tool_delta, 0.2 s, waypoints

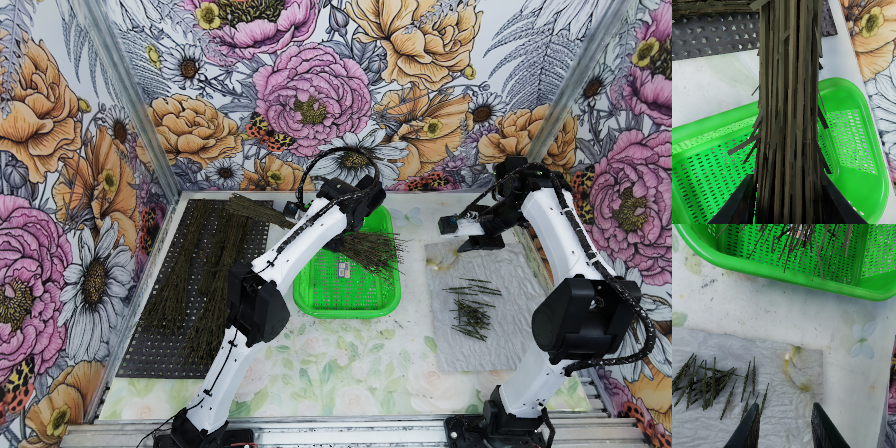R 306 649 513, -36 91 20, -13 -26 96, 37. L -22 677 555, -34 82 46, 32 -36 88, 46. Camera 865, 2 76 65, 100 -2 0

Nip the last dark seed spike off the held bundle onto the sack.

R501500495499499501501 L500500500500500500457
